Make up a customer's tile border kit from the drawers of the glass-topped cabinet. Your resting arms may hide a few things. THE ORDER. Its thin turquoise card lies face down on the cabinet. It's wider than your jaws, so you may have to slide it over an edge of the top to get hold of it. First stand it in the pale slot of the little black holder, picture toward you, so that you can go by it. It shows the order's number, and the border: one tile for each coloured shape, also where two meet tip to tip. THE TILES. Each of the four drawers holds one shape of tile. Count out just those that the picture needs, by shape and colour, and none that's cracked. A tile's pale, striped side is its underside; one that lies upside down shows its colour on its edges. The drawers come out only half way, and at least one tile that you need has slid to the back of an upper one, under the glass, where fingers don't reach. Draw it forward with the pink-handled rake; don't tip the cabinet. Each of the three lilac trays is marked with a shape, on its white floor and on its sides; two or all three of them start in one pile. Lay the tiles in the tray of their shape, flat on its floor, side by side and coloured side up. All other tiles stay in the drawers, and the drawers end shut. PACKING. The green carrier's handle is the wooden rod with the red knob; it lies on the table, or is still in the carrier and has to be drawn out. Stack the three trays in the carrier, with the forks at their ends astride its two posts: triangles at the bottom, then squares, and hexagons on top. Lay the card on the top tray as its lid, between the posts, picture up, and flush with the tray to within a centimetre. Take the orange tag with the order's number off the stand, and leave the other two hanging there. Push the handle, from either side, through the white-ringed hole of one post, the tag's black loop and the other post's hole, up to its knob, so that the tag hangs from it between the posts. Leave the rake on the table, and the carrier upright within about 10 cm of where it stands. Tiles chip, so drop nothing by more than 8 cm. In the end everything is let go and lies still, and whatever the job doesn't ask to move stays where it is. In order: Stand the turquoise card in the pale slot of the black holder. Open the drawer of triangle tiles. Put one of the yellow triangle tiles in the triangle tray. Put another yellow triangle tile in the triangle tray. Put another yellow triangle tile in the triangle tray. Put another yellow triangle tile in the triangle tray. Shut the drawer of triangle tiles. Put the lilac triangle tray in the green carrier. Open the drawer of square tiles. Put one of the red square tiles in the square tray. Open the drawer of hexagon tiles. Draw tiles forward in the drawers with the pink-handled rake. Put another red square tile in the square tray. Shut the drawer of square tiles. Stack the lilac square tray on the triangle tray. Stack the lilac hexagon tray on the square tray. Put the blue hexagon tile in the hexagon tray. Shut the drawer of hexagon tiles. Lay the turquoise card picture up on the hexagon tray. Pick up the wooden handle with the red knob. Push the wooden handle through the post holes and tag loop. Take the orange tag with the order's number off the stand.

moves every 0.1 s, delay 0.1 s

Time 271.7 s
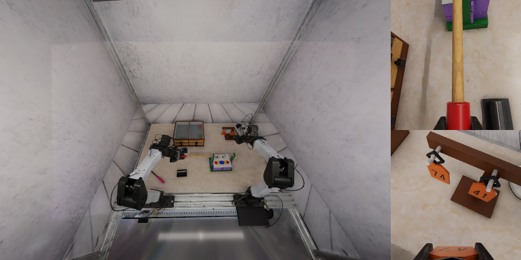C549 R580685388469573560587497549042 L479686343565574514504514401020

R432477448495456501490
R436482441496455501490
R440486436497454501490
R446495430498454502490
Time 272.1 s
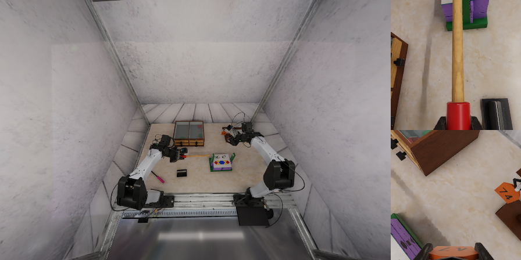C549 R561680376448576540559499581042 L479686343565574513504514401020

R450499427499454504490
R457508427500456506490
R462516427500458508490
R472518438499466507490
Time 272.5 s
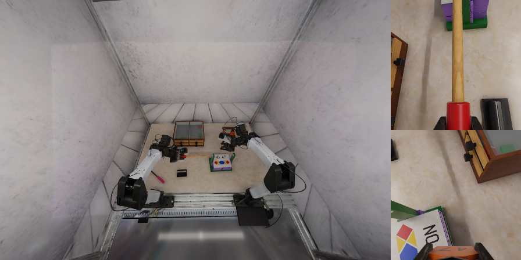C549 R546681358435575515520498598042 L479686343565574513504514401020

R480513452499474507490
R488504469499484506490
R493501478499490506490
R496499483497494505490
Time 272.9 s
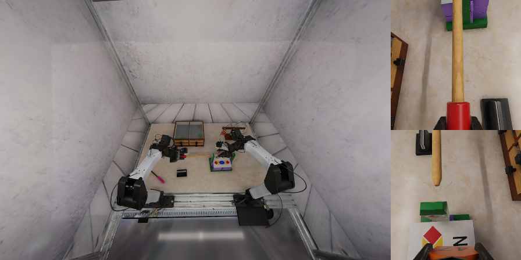C549 R542685350431573503501497600042 L479686343565574513504514401020

R497500484497496504490
R498499485496497503490
R498500485496497503490
R498499487497498503490
